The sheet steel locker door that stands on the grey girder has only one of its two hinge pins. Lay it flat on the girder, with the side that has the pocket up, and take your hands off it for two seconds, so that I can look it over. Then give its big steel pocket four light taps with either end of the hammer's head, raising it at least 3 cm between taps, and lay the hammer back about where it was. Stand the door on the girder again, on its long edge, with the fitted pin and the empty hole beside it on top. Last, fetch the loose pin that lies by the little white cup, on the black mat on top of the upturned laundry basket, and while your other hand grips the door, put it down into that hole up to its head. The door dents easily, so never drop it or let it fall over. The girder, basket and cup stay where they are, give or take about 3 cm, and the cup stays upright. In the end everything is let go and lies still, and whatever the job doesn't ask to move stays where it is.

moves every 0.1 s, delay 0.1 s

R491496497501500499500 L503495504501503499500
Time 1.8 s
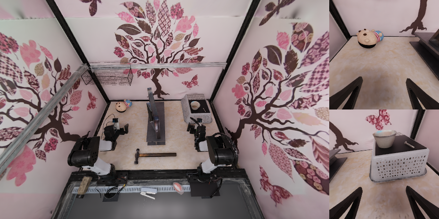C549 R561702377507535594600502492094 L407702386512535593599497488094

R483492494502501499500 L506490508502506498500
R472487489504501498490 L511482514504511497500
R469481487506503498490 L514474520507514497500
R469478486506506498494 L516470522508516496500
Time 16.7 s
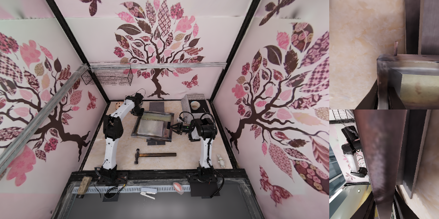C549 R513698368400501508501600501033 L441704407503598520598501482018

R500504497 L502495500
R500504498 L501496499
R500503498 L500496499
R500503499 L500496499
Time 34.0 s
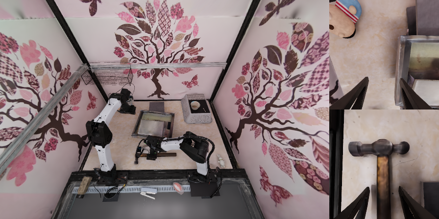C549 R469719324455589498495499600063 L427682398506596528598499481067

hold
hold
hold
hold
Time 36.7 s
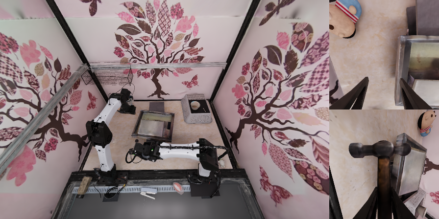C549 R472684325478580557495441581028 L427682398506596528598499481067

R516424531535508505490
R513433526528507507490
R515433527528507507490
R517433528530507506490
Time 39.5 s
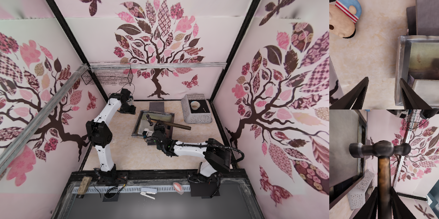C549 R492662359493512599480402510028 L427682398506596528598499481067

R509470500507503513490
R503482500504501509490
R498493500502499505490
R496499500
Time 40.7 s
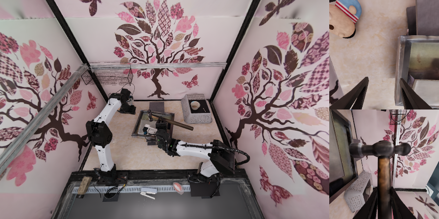C549 R494653359495503600494400503028 L427682398506596528598499481067

hold
R500517500
R500532500
R500535501
R499540501
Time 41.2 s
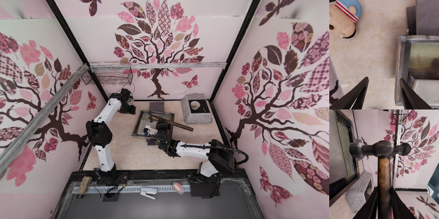C549 R495656359495503600494400503028 L427682398506596528598499481067

R499537501
R500533500502501504490
R500536500502501504490
R500537500502501504490
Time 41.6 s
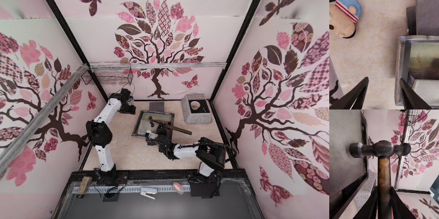C549 R495670359495506600489401505028 L427682398506596528598499481067

R501530500502501505490
R501523499
R501519499499500497490
R501493499498500494490
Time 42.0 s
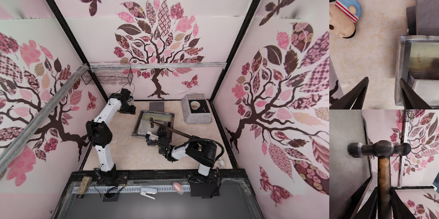C549 R495677359496501600499400501028 L427682398506596528598499481067

R500469499497500493490
R500453499497500493490
R499441500499500496490
R498460500499500497490
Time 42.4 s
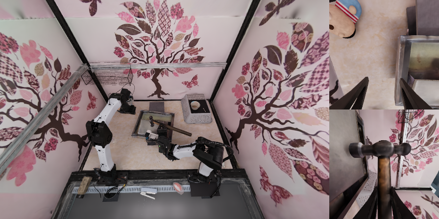C549 R495668359496502600497400502028 L427682398506596528598499481067

R499487500498500494490
R499521500497500492490
R499539500497500492490
R499549500498500494490
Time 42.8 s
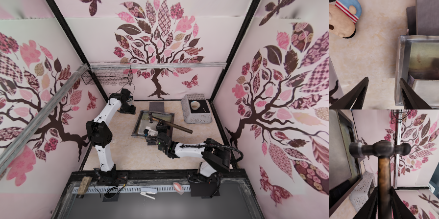C549 R495660359496501600498400501028 L427682398506596528598499481067

R499552500499500496490
R499547500
R499531500502500503490
R500522499
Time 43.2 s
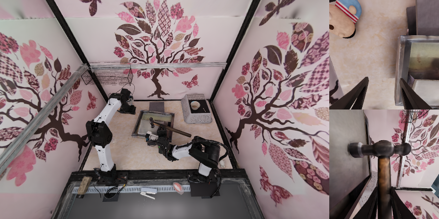C549 R495676359497503600495400502028 L427682398506596528598499481067

R500518499499499496490
R500493499497499493490
R500468499497499493490
R500452499497499493490
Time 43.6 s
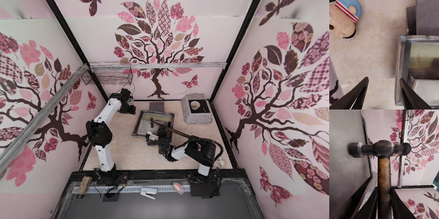C549 R495677359497501600498400501028 L427682398506596528598499481067

R498441500499499496490
R498461501499499496490
R498488501498500494490
R498522501496500492490
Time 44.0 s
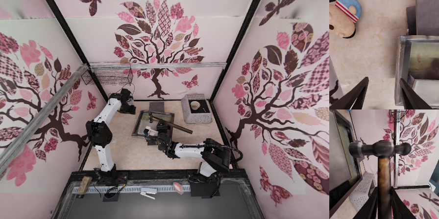C549 R495660359496500600501400500028 L427682398506596528598499481067

R498539501497500492490
R499549501498500494490
R500553500498500496490
R500547500
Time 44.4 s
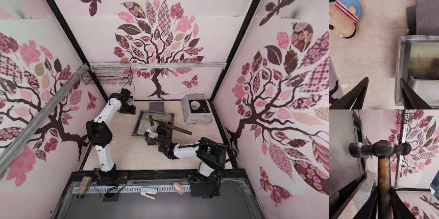C549 R495671359496504600492400504028 L427682398506596528598499481067

R499531500502500503490
R500522500
R501519499499499497490
R501493499498499494490
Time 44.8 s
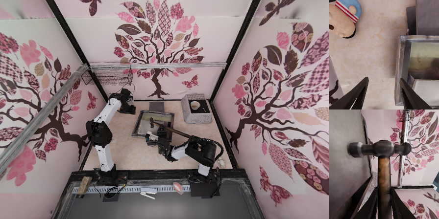C549 R495677359497501600500400501028 L427682398506596528598499481067

R500468499497499493490
R500452499497499493490
R498440500499500496490
R498460501499500497490
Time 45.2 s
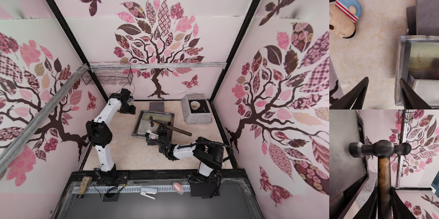C549 R495671359496502600496400502028 L427682398506596528598499481067

R498487501498500494490
R499522500497500491490
R499539501497500492490
R499549500498500494490
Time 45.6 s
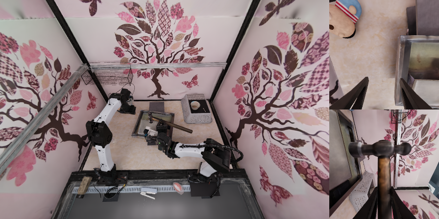C549 R495662359496501600497400501028 L427682398506596528598499481067

R499553500498500496490
R500547500
R500532500502500503490
R500522500
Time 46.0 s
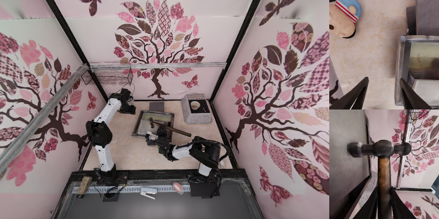C549 R495676359497503600495400503028 L427682398506596528598499481067

R500519499499499497490
R500493499498499494490
R500468499497499493490
R500447499497499493490
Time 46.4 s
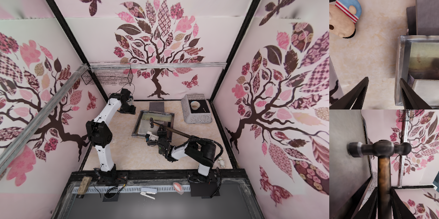C549 R495677359496501600498400501028 L427682398506596528598499481067

R499430500498499496490
R498450501499500497490
R499480501498500494490
R499507501496500491490
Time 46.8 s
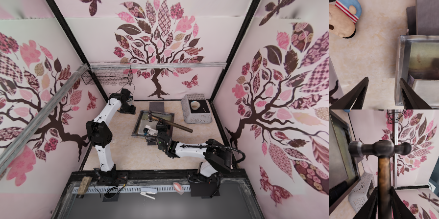C549 R495656359495499600502400499028 L427682398506596528598499481067

R499513501496500490490
R499508501497500493490
R499505501498500496490
R499502501
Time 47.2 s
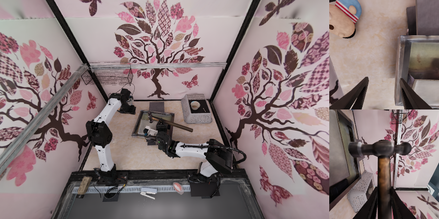C549 R495658359495503600495400503028 L427682398506596528598499481067

hold
R499498501
R499497501
R499496501
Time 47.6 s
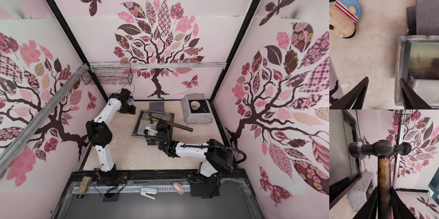C549 R495659359495504600492400504028 L427682398506596528598499481067

R499496500
R499497500
hold
hold
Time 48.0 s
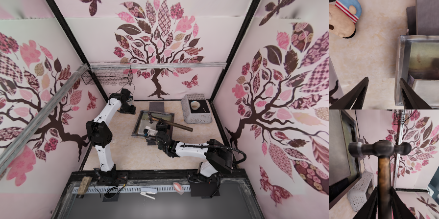C549 R495659359495504600493400504028 L427682398506596528598499481067

hold
R492501495497499501490
R484502489493498502490
R477504480488497503490
R474509470483496503490
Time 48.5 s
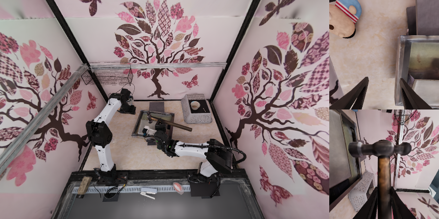C549 R493658359495506600494400505028 L427682398506596528598499481067

R479515462480497501490
R488520459479499499490
R496527459477499497490
R500532459475499496490
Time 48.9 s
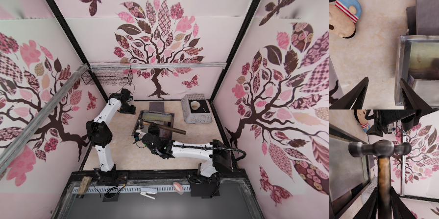C549 R480654347484522596503403523028 L427682398506596528598499481067

R502539464474499496490
R501542468474499496490
R501546473475498496490
R500546476475498497490
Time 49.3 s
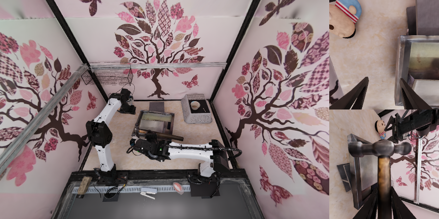C549 R476661336478545586504412547028 L427682398506596528598499481067

R498543478475497498490
R495539479475497499490
R495536481476497500490
R497534482476497501490
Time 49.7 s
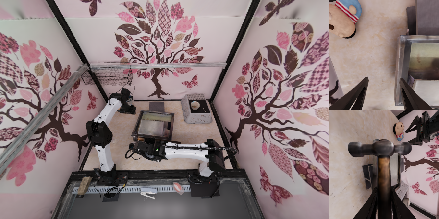C549 R472672330472565570503427569028 L427682398506596528598499481067

R501532485476497500490
R503530485475497500490
R505531485475496500490
R506532484474495499490
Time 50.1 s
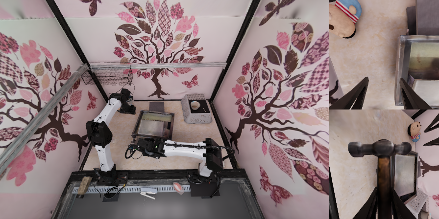C549 R469679327465578552503446584028 L427682398506596528598499481067

R507537485474494499490
R507543484473493499490
R505553484473493499490
R502558484473492500490
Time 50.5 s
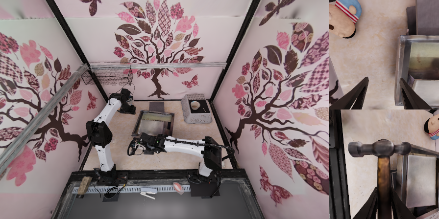C549 R469685327459586531502467594028 L427682398506596528598499481067

R501548485479493500490
R501546485481493501490
R500543485483493502490
R500545485483493503490
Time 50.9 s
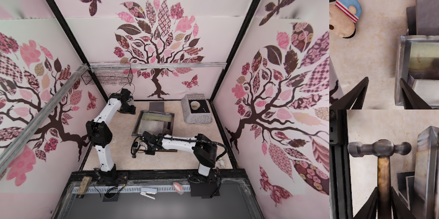C549 R468697327458590515500484599028 L427682398506596528598499481067

R503542487485494501490
R506537486489494500490
R506530485492495500490
R506526485494496499490
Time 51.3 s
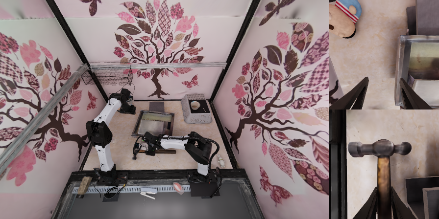C549 R467709327455589504498494600028 L427682398506596528598499481067

R508525486494496498490
R509522486494497497490
R511521485494497497490
R512521485494497497490
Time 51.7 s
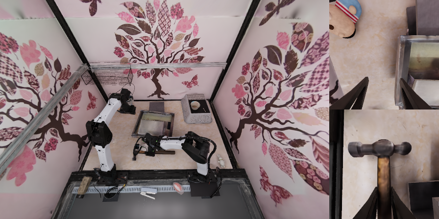C549 R466713327453588504497494600028 L427682398506596528598499481067

R512522485493497496490
R513524485493497496490
R513524484493497496490
R513521484493497496490
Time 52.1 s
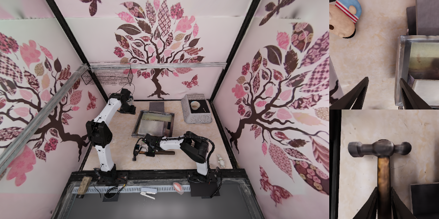C549 R466715327452588504497494600028 L427682398506596528598499481067

R513517484494497496490
R513515485494497496490
R513514485494497496490
R513514485494497496490
R513514485494497496490
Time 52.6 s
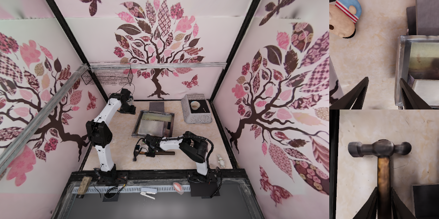C549 R466717327452588504497494600028 L427682398506596528598499481067

R513514486494497496490
R512512488494498496490
R509508491495499496490
R507506494497500497490
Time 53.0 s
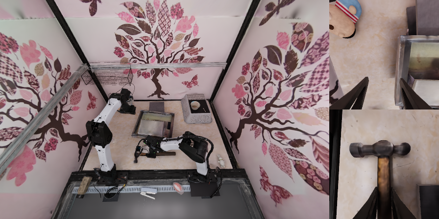C549 R467719325452588501495496600028 L427683398506596528598499481067

R507505495497500497490
R507505496498500497490
R506505496498500497490
R506505497498500497490
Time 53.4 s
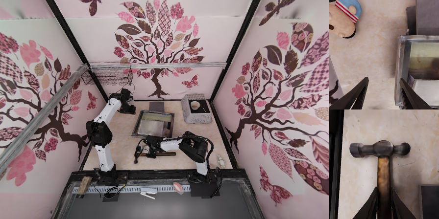C549 R467719325452588499494498600028 L427683398506596528598499481067

R506505497499500497490
R506505497499500497490
R505504498499500497490
R505504498499500497490
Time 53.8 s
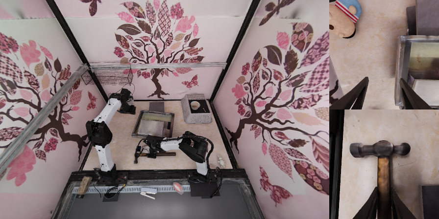C549 R468719325452588499495499600028 L427683398506596528598499481067

R505504498499500497490
R504503499
R504503499
R504503499
R504503499
R504503499
R504503499
R503503499
R502502500
R502502500
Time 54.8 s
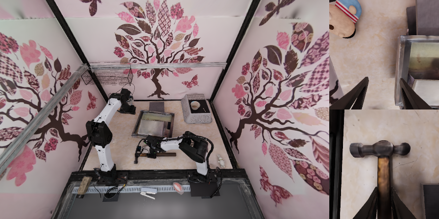C549 R468719324453588498496500600028 L427683398506596528598499481067

R502502500501499499533
R502502500501500499533
R501501501502500499528
R493497505503501503500
R493497506503502503500
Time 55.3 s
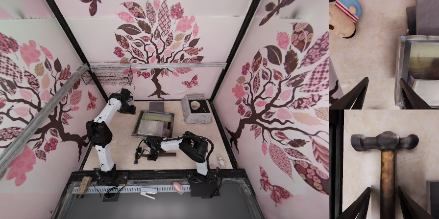C549 R470720323457590495494502600060 L427683398506596528598499481067

R493497506503502503500
R492497506503502503500
R492482507503504503500
R492468507502506503500
R494453507502509503500
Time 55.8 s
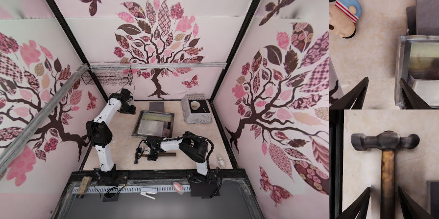C549 R471720322459591495493502600060 L427683398506596528598499481067

R492440509503511506500
R489432511504513508500
R488444512504511508500
R494449513503514507500
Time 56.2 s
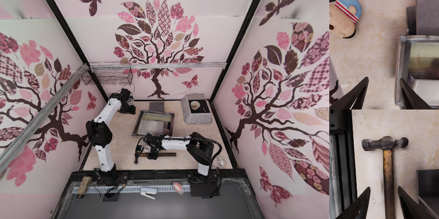C549 R473710321462592496498503600060 L427683398506596528598499481067

R500450515502517505500
R503443517502519506500
R505438524503523507500
R509440528503526507500
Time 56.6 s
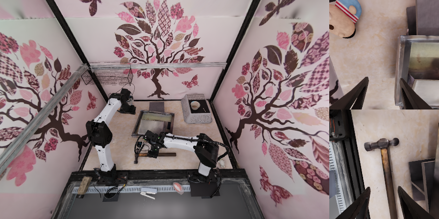C549 R476697322465593500510504599060 L427683398506596528598499481067

R507455526503523506500
R508461529502524505505
R509463531502526505505
R511461537503529506500
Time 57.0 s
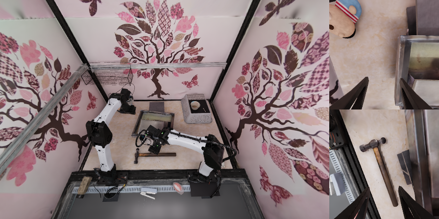C549 R481688325468595505529505596063 L427683398506596528598499481067

R512461541504531506500
R512463542505531506500
R511466543505532506500
R511470546505532506500
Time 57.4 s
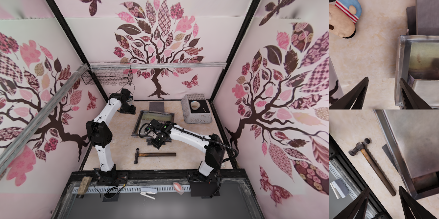C549 R488682332474596511553505585064 L427683398506596528598499481067

R511474548505532505500
R511479551505531505500
R511483552505531504500
R512487554505531503505
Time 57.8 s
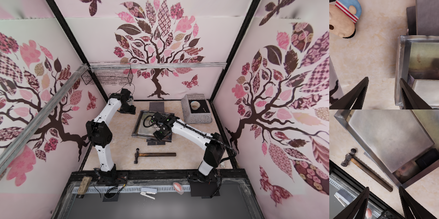C549 R493678342480597516574504567064 L427683398506596528598499481067

R512487556505531503505
R506487545506523504500
R507489545507522504500 L503501501
R509491547507523503500 L506502502
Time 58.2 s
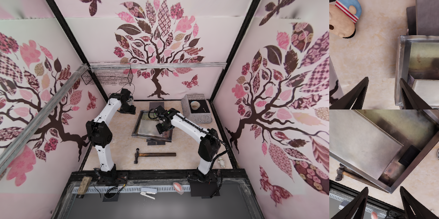C549 R498678353488598518588502547069 L427683398506596528598499481067

R506491545507521504500 L505502502
R510494549507522503500 L512505505
R514495550507523503500 L516508509
R512494549508521503500 L517508510
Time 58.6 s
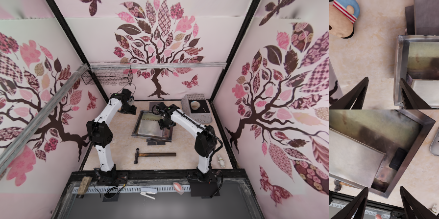C549 R501679360493598517594501534069 L429683398506596528598499480067

R515497551508522502500 L518507512
R515498549508521502500 L517505513
R515498549508521502500 L517504514
R511496540509516502500 L511503511
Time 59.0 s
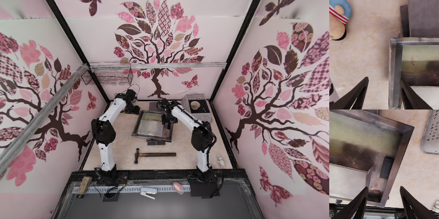C549 R507682371499599516599499514069 L436686400507596526598499479067

R509495536509514502500 L509502510
R508494533510513502500 L507501509
R508494535510513502500 L507501509
R508495534510512502500 L507502508
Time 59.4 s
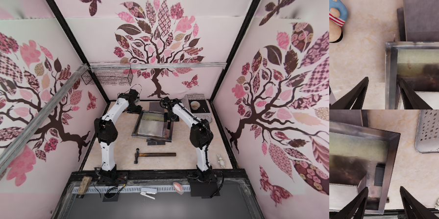C549 R511684377502599515600497504069 L439687402507596526598498479067

R508494533510511502500 L506502507
R505493530510510502500 L505501507
R504492530510509502500 L504501506
R504492529510509502500 L504501507
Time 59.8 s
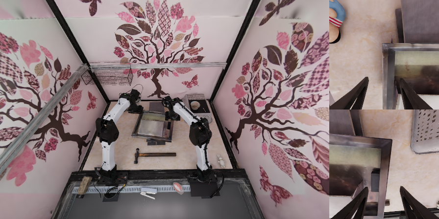C549 R513686380504599514600496498069 L441688402507596526598498480067

R505493529510509502500 L504501507
R505493528510509502500 L504501507
R502492526510508502500 L502501505
R500491524510507502500 L501500504
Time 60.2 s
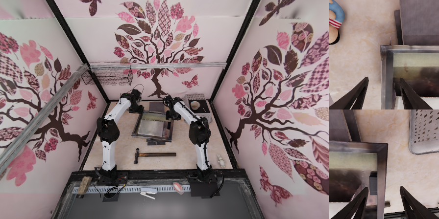C549 R515687382505599514600496494069 L442689403507596527598498480067

R499490523510506502500 L500500504
R500490522510505502500 L500500504
R500490522510505502500 L500500504
R500492519509504502500 L500500503
